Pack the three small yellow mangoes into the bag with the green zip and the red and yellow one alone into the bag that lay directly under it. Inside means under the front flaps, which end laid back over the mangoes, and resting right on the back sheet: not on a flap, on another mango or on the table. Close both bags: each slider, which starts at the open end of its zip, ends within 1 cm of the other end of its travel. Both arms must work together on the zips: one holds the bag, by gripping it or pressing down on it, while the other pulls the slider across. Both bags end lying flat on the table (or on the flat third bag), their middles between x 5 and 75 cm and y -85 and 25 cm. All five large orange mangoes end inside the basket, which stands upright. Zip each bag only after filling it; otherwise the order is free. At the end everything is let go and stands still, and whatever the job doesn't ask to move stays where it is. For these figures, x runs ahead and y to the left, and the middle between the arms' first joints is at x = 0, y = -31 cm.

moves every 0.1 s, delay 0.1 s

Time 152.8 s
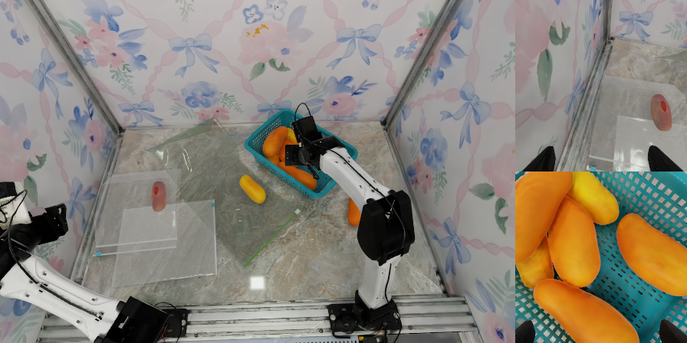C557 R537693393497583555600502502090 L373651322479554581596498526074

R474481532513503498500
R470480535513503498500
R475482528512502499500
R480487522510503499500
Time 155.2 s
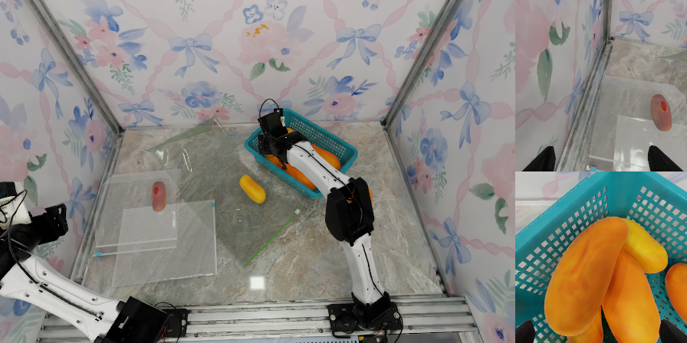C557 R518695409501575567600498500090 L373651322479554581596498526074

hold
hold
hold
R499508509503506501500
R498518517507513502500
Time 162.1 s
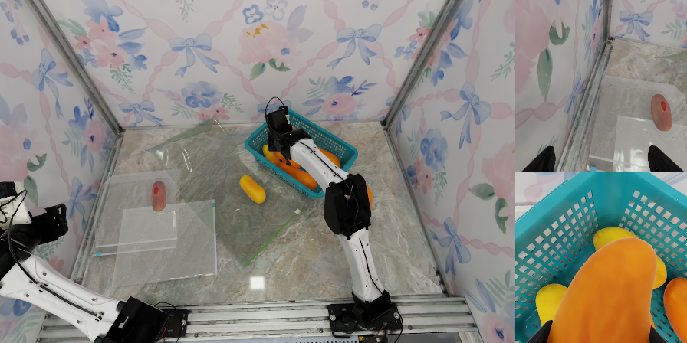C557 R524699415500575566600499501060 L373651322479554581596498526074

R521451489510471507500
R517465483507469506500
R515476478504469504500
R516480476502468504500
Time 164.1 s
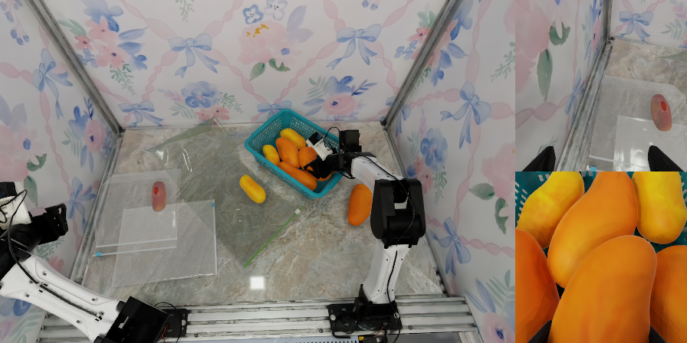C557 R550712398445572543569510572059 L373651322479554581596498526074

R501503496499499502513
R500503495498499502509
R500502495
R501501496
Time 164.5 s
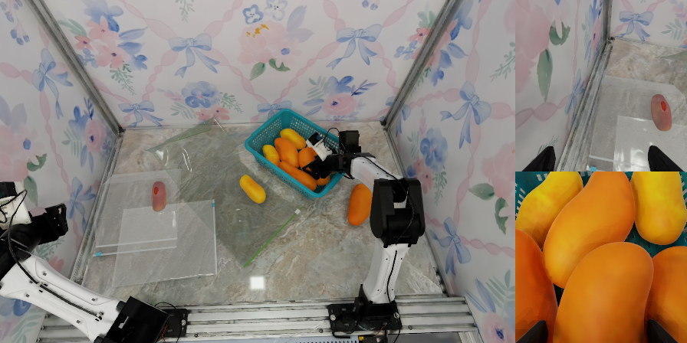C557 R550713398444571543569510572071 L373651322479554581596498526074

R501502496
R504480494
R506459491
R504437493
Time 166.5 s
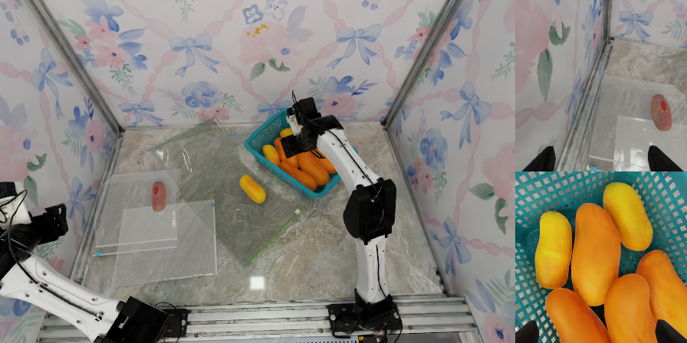C557 R534692401486589543593498536084 L373651322479554581596498526074

R497499505502507495500
R495497505503505496500
R494496505503505497500
R494496505503504497500
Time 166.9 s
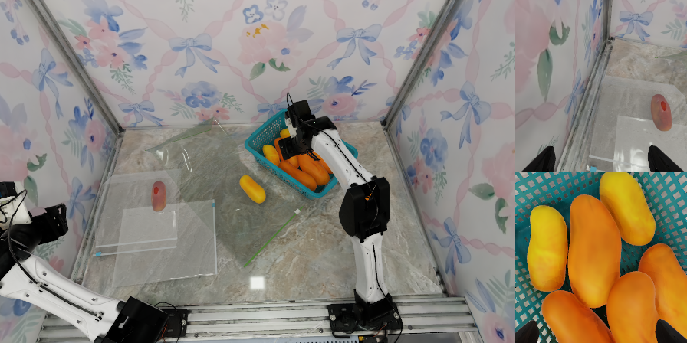C557 R533695402490590542595496532084 L373651322479554581596498526074

R494496506503504497500
R496495504503504497500
R498493503503504497500
R500492503503503497500
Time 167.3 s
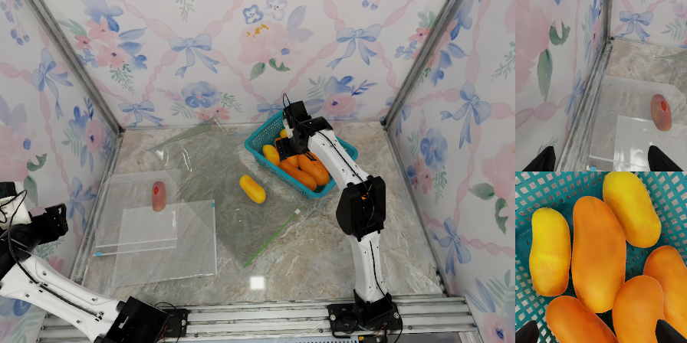C557 R531696402491590542595496531084 L373651322479554581596498526074

R500492503503503497500
R500492503503503497500
R500492503503503497500
R500493502503502497500
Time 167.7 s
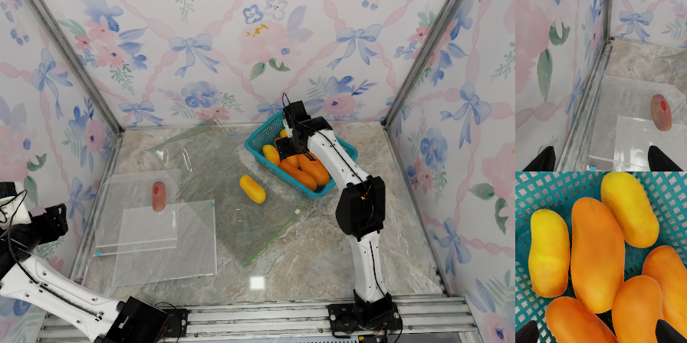C557 R531696403492590543595495529084 L373651322479554581596498526074

R500496501
hold
hold
hold
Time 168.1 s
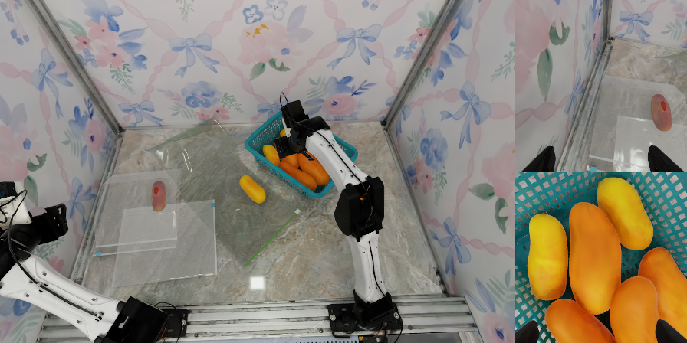C557 R531694403495589544596492528084 L373651322479554581596498526074

hold
hold
R495509507502498497500
R491520515504496494500
R489530522505494492496
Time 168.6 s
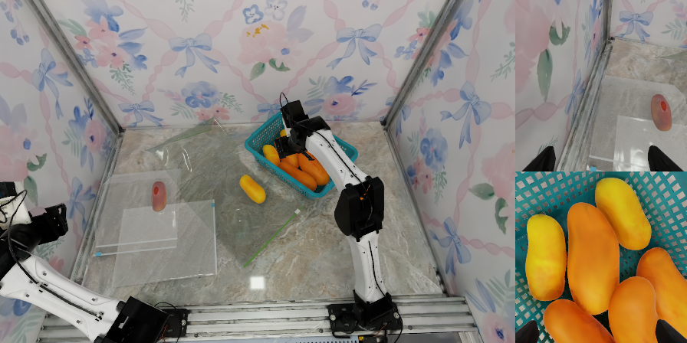C557 R531695404496589545596490528084 L373651322479554581596498526074

R488537526506493491500
R494536527505495493500
R498533527504496495500
R501530527503498498500
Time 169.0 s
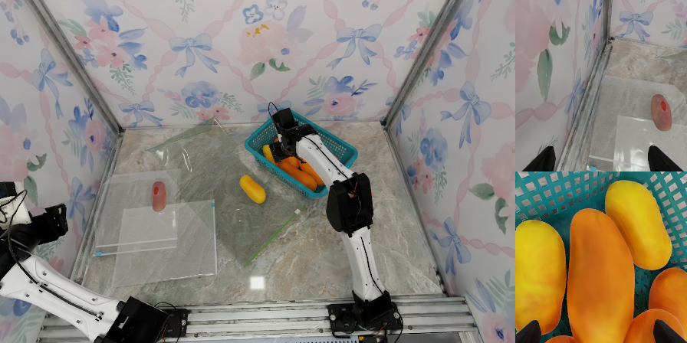C557 R527707409500588547593483532081 L373651322479554581596498526074

R502528528504498499500
R503527529504499500500
R505528530504499500500
R506525525
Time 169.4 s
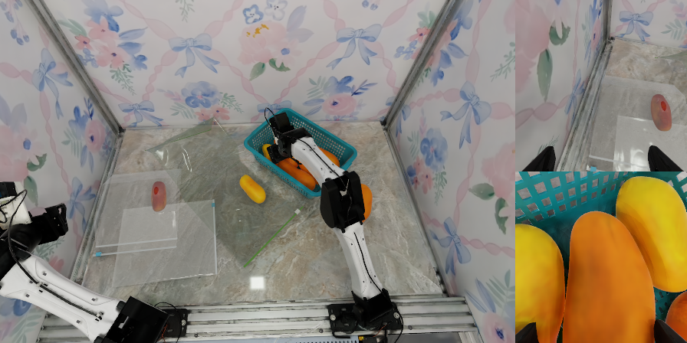C557 R526715415500587549592481534081 L373651322479554581596498526074

R506525514
R505523505
R505523502497499499500
R505524501497500499495
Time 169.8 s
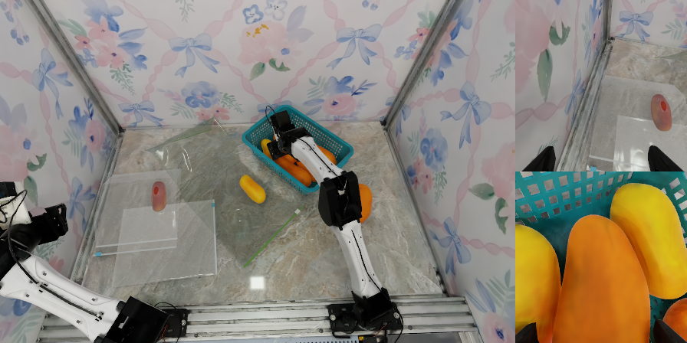C557 R526715420499585553592481533081 L373651322479554581596498526074

R506523500496500499495
R506523499496500499492
R506522498496500498492
R506522497495499498492
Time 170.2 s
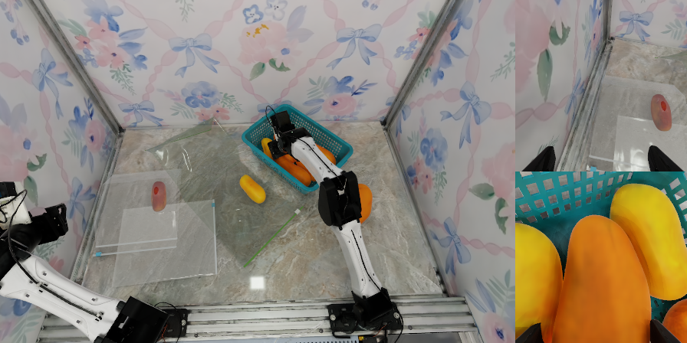C557 R526716421499585553593481532073 L373651322479554581596498526074

R505521497495499499492
R505519497496499499492
R503517495496499499492
R502516494495499499492
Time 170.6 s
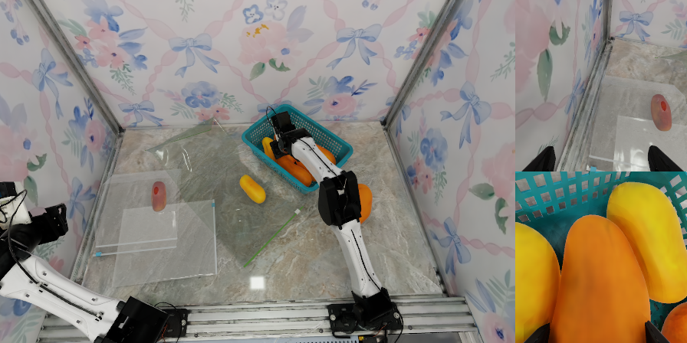C557 R527717422500584554593480532062 L373651322479554581596498526074

R502515494495499499492
R502515493495499499492
R501515493495499499495
R501515493495499500495
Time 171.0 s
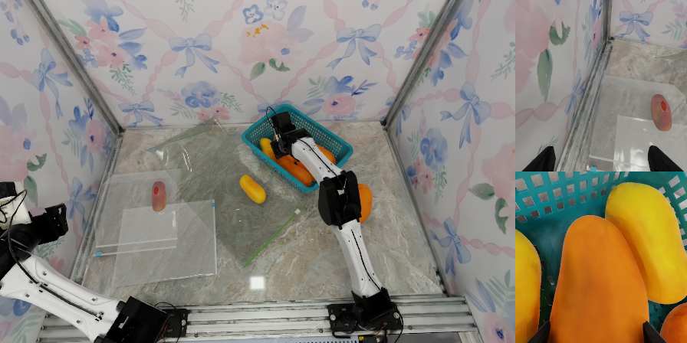C557 R527717422500584554592479532060 L373651322479554581596498526074

R501501493496499500506
R501487493496499500500
R501473493497499500500
R501459493
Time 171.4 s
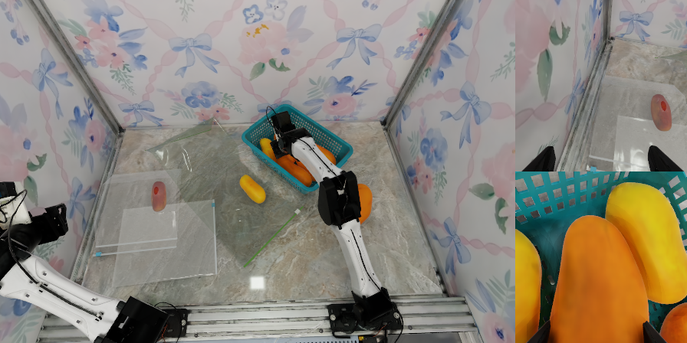C557 R527717422500585553592479533060 L373651322479554581596498526074

R501442494503498502500
R501429496508497503500
R501420495511497504500
R500424497512497504500
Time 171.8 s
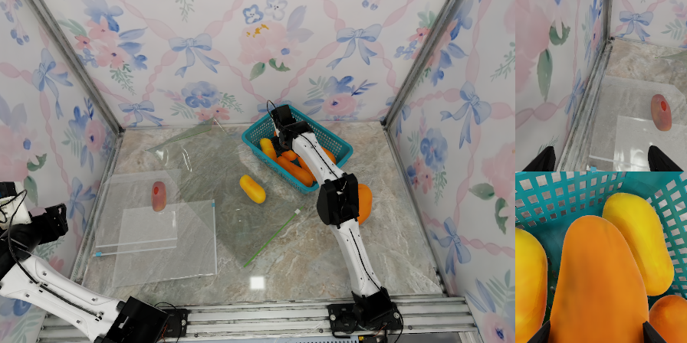C557 R527710421500586551592479534060 L373651322479554581596498526074

R500407500517497506500
R500419501515497506500
R500434501513498505500
R500450502510499504500
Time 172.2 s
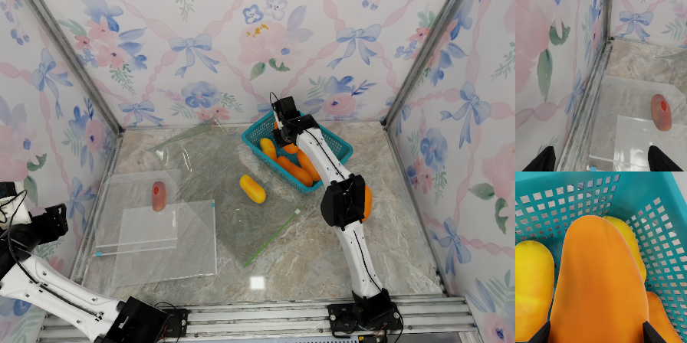C557 R527697420497582557591479535060 L373651322479554581596498526074

R500459502509499504500
R499459501508499504500
R499460501508499504500
R500460501508500504500
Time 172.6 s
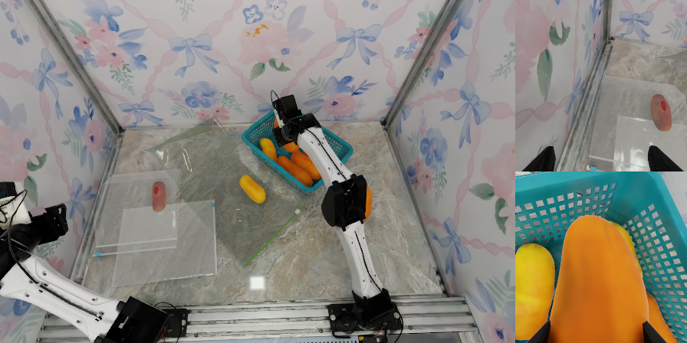C557 R527696420496582558591479535060 L373651322479554581596498526074

R500463501508500503500
R500472502506500502500
R499487502503500501500
R499503502
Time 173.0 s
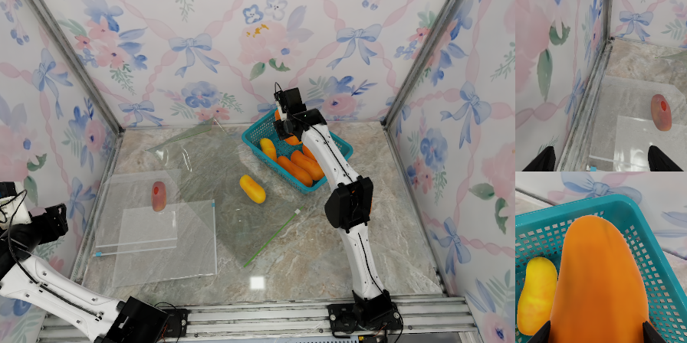C557 R527684420493577564592480534059 L373651322479554581596498526074

R500513500
R500514500
R500514500
R500514499
R500513500
R500513500
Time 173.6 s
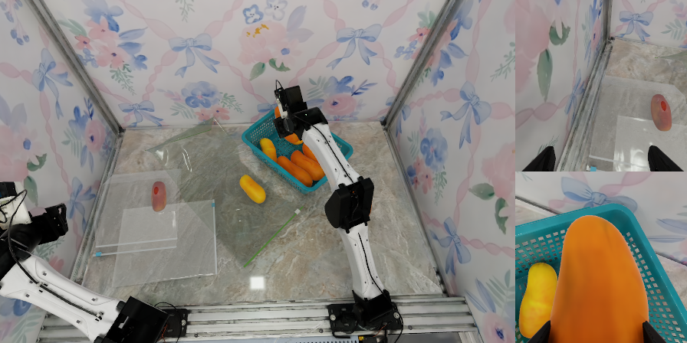C557 R527683421493576565592480534059 L373651322479554581596498526074

R500512499
R500506499
hold
R500498499
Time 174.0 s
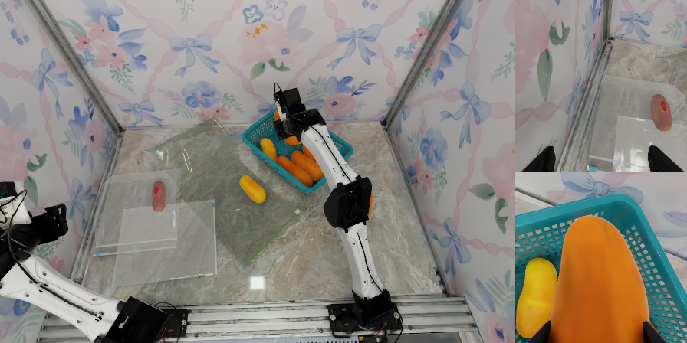C557 R527686421494577563592479534059 L373651322479554581596498526074

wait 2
R500498500
R500497500
R500497500
R500497500
R506497494500508503500
R513497488499516505500
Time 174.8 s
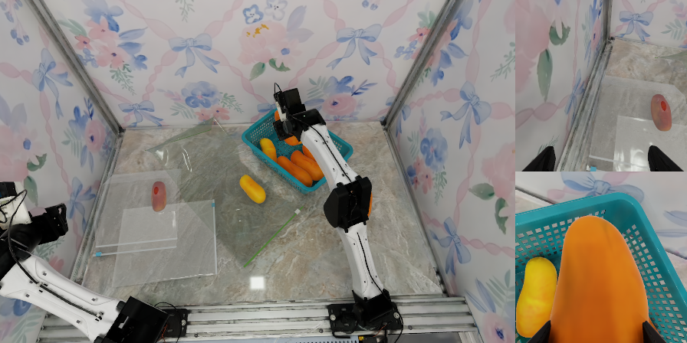C557 R527687421494578562592480534059 L373651322479554581596498526074

R519495483499522506500
R522482483502527507500
R523475482503529508500
R524475481503530508500
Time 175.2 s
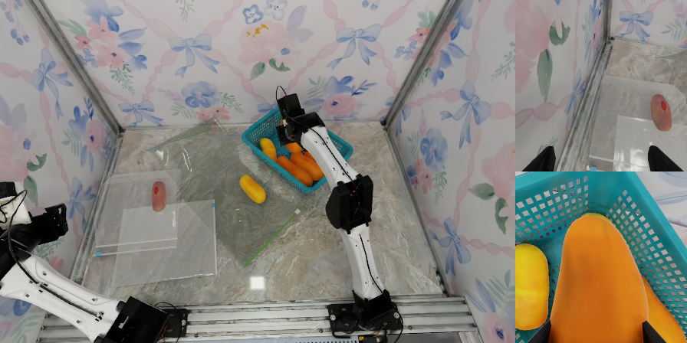C557 R531691416502581558597485518059 L373651322479554581596498526074

R525481478501530508500
R525486476499530507500
R526488475498530507500
R527487475499531507500
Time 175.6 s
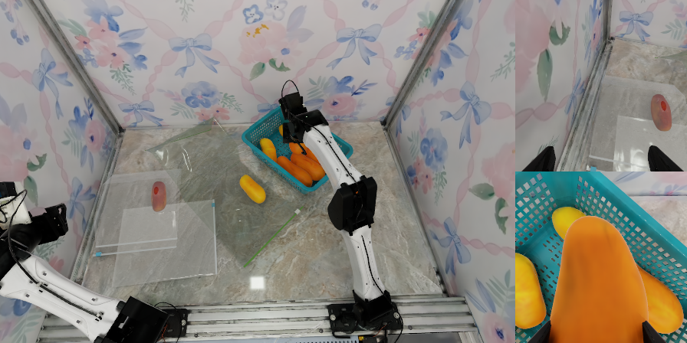C557 R536689412511583555599492492059 L373651322479554581596498526074

R528485477500531507500
R530487476499531506500
R529487477499531506500
R528492477498531505500
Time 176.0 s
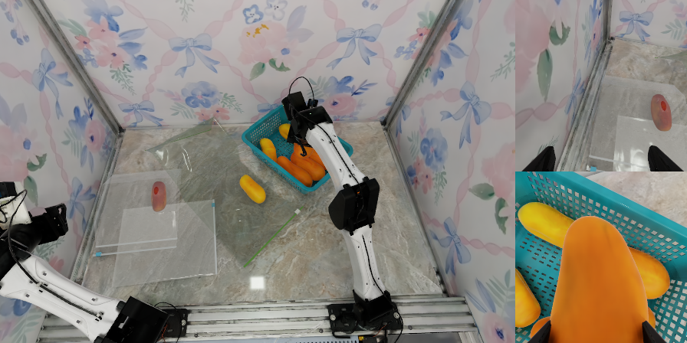C557 R542686406518585549594500466059 L373651322479554581596498526074

R525501478498530505500
R524513478496529505500
R525525476494525502500
R525528476493521501500
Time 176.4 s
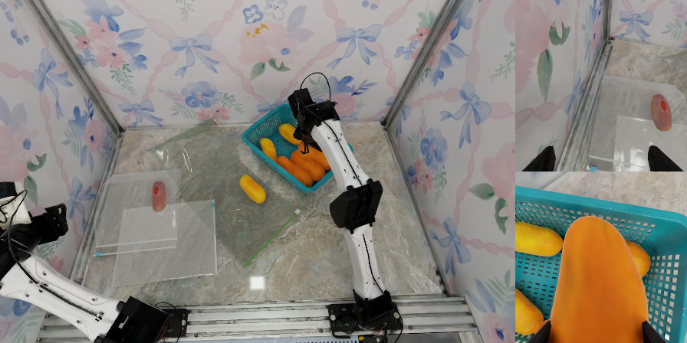C557 R548685402523587543581507442059 L373651322479554581596498526074

R521531481496514500500
R515524491503509500500
R508507499507505500500
R502502507510503501500
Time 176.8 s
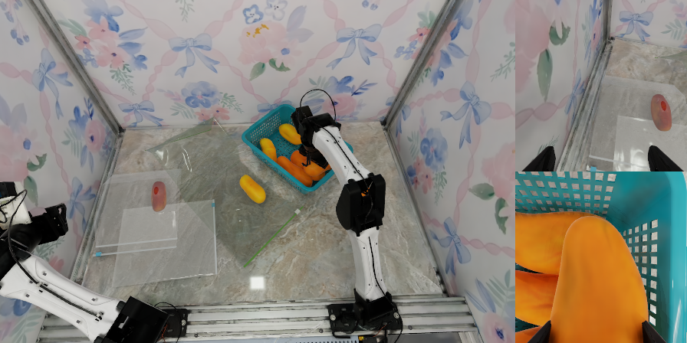C557 R554700394529591528573497432059 L373651322479554581596498526074

R501503510510502501500
R502502507507502500500
R502497507506502499500
R501496507505502499518
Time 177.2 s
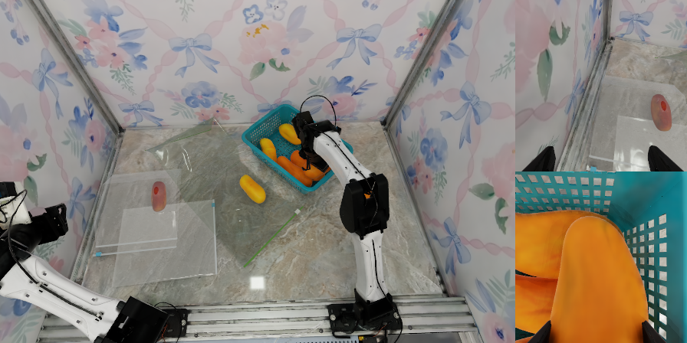C557 R554703395529590532573501431059 L373651322479554581596498526074

R501496505504502499518
R501497503503501499511
R502497500
R503498499
